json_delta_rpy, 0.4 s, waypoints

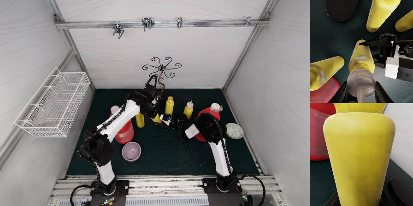R 394 38 82, 40 92 -7, 87 -35 34, 49. L 353 70 209, 37 -22 -90, -47 -88 2, 43. Camera -134 61 880, 64 -1 -76, -2 -100 0

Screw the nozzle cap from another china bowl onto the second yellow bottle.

{"right": {"position": {"x": -1.3, "y": 0.9, "z": 0.1}, "rotation": {"roll": -0.2, "pitch": -0.4, "yaw": 0.5}, "grip": 0.47}, "left": {"position": {"x": -3.0, "y": 2.4, "z": -7.9}, "rotation": {"roll": 17.9, "pitch": -1.4, "yaw": -52.4}, "grip": 0.44}}
